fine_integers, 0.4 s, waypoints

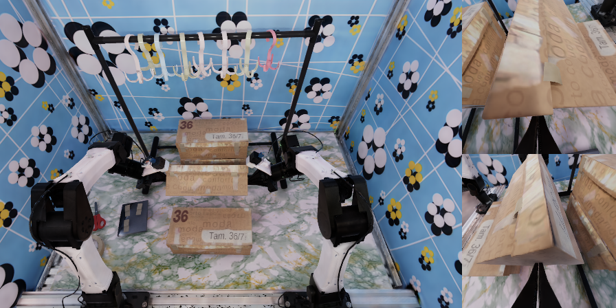R 357 -112 149, -1 85 -53, 99 -4 -9, 0. L 363 184 158, 8 -77 -63, -99 3 -16, 0. Camera -118 -51 879, 64 1 -77, 0 -100 -1
35720,-11228,14868,-16658,-15125,-8270,0,36287,18383,15778,16420,-18220,9460,0

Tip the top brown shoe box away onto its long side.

35440,-8567,14142,-15292,-12538,-6208,0,34945,15036,13734,15915,-15220,6708,0
